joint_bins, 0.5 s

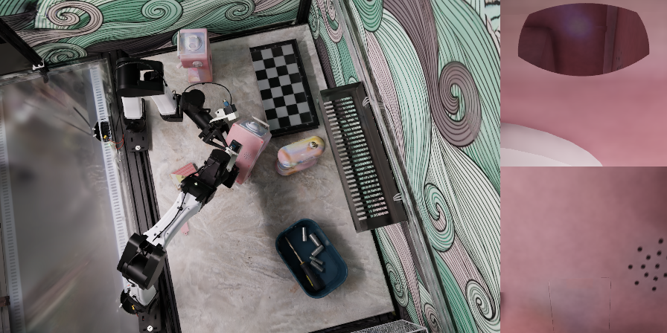R joints 51 112 82 -21 2 2, 326 95 123, 43 48 -77, 75 -66 1, 9. L joints -2 103 15 75 49 -43, 320 162 109, 60 -78 -14, -41 -46 79, 46. Camera 343 -236 1417, 3 23 -97, 99 -13 0

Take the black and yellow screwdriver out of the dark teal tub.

105 99 123 96 111 84 95 128 126 128 125 127 128 4
